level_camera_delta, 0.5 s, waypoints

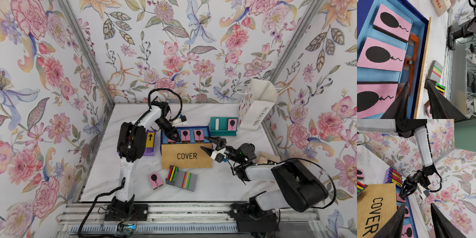R 127 659 395, -92 -11 37, 31 -79 53, 50. L -4 761 484, 61 73 -31, 23 -54 -81, 36. Camera 881, 0 77 64, 100 0 0

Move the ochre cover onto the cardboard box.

R500504501498500499499 L501494496498501499499
